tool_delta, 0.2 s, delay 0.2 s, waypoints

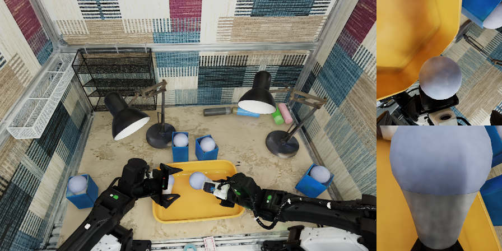R 104 777 364, -57 59 57, 28 -52 81, 24. L -37 714 344, 81 46 36, 10 -72 68, 90. Camera 886, 0 76 65, 100 0 0

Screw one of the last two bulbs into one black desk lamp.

R520509495496514488490 L487502496492490503501
